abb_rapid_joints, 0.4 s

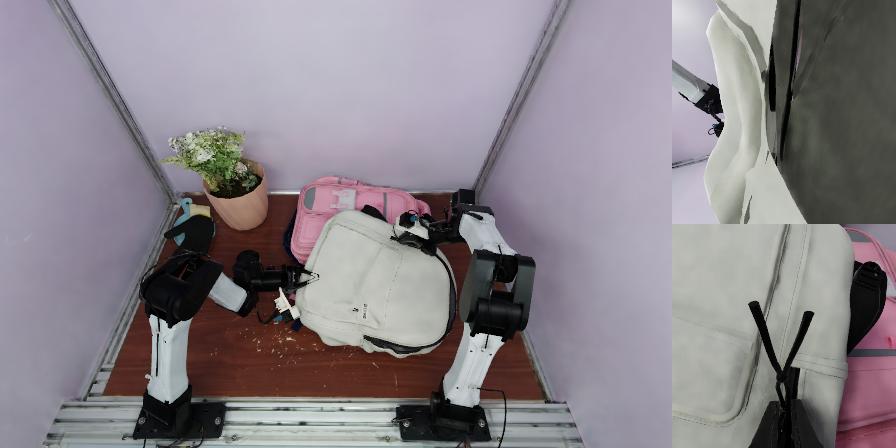R joints -9 112 88 -51 -50 -89, 433 -250 145, 30 73 -62, 95 -18 24, 6. L joints -23 123 45 70 63 115, 330 4 98, 7 -100 -5, 29 7 -95, 30. Camera -120 -71 876, 64 2 -77, 1 -100 -1
T_ROB_R: MoveAbsJ [-9.2,112.3,88.5,-51.1,-49.7,-89.3], vmax, fine, tool0;
T_ROB_R: g_MoveTo 6.2;
T_ROB_L: MoveAbsJ [-23.4,123.1,45.1,70.5,62.9,114.5], vmax, fine, tool0;
T_ROB_L: g_MoveTo 29.6;

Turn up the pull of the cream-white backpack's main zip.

T_ROB_R: MoveAbsJ [-11.8,116.1,88.5,-51.7,-61.2,-95.9], vmax, fine, tool0;
T_ROB_R: g_MoveTo 0.0;
T_ROB_L: MoveAbsJ [-23.5,122.9,44.6,71.0,62.0,114.7], vmax, fine, tool0;
T_ROB_L: g_MoveTo 0.0;
